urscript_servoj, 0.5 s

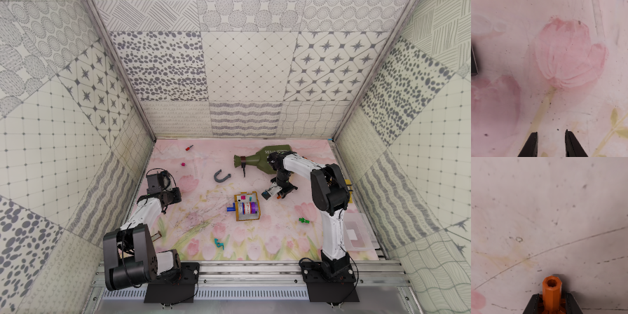R joints 23 124 91 -69 3 -99, 333 -173 19, -17 -11 -98, 83 51 -20, 22. L joints 13 74 37 -19 10 -2, 306 343 70, 56 -7 -82, 15 -97 19, 24. Camera -128 62 882, 63 0 -77, 0 -100 0
servoj([0.3971, 2.1598, 1.5950, -1.1962, 0.0444, -1.7339]) # right
rq_move(194) # right
servoj([0.2301, 1.2965, 0.6385, -0.3351, 0.1793, -0.0345]) # left
rq_move(188) # left

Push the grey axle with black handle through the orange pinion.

servoj([0.3971, 2.1598, 1.5951, -1.1979, 0.0444, -1.7339]) # right
rq_move(255) # right
servoj([0.2820, 1.4304, 0.5850, -0.0333, -0.0072, -0.0647]) # left
rq_move(190) # left
